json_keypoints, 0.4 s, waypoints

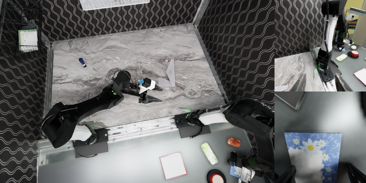R -281 -473 21, -17 -5 -98, 53 84 -13, 92. L 106 -93 254, -36 -93 -7, -93 36 1, 51. Camera -111 50 889, 37 -7 -93, -18 -98 0
{"right": {"points": [-261.0, -466.9, 139.2, -311.2, -519.6, 28.4, -251.5, -425.5, 13.7]}, "left": {"points": [149.7, 18.6, 261.6, 73.3, -80.2, 254.2, 139.6, -105.9, 253.3]}}

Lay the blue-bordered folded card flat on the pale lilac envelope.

{"right": {"points": [-284.6, -486.9, 136.8, -323.7, -543.8, 23.9, -264.3, -449.7, 11.4]}, "left": {"points": [149.7, 18.6, 261.6, 73.7, -80.4, 254.1, 139.2, -105.7, 253.4]}}
